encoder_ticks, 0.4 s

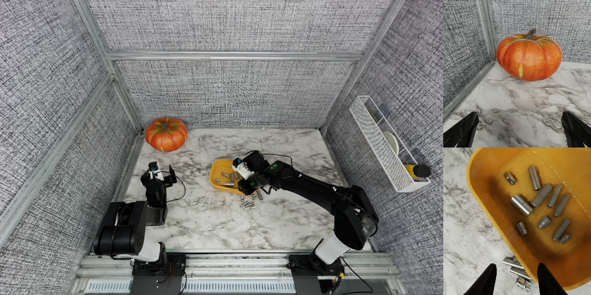R joints 40 96 70 -39 -7 1, 289 -34 112, 25 35 -90, 67 -73 -10, 44. L joints 2 87 14 63 -12 -2, 366 350 124, 96 23 -18, 23 -97 0, 92. Camera -109 66 872, 63 0 -78, 0 -100 0
2507,3136,2848,1603,1971,2054,44,2076,3034,2202,2761,1916,2025,92

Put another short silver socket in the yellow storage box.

2548,2985,2674,1624,2049,2268,44,2076,3034,2202,2761,1916,2025,92
